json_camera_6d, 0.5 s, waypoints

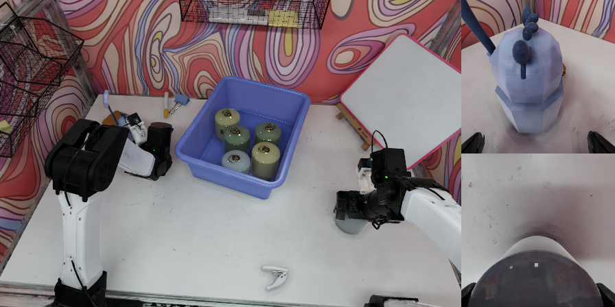R 322 146 751, 2 32 95, 100 6 -4, 93. L -297 -41 946, -58 -33 75, 79 -47 41, 84. Camera 736, 0 -64 -77
{"right": {"position": [0.322, 0.146, 0.751], "rotation": [0.067, -0.946, 0.316, 0.998, 0.057, -0.039], "gripper": 0.093}, "left": {"position": [-0.297, -0.041, 0.946], "rotation": [-0.216, -0.822, -0.527, 0.786, -0.466, 0.405], "gripper": 0.084}}

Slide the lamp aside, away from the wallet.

{"right": {"position": [0.322, 0.114, 0.711], "rotation": [0.067, -0.946, 0.318, 0.998, 0.057, -0.039], "gripper": 0.094}, "left": {"position": [-0.329, -0.055, 0.974], "rotation": [-0.230, -0.862, -0.453, 0.813, -0.425, 0.397], "gripper": 0.084}}
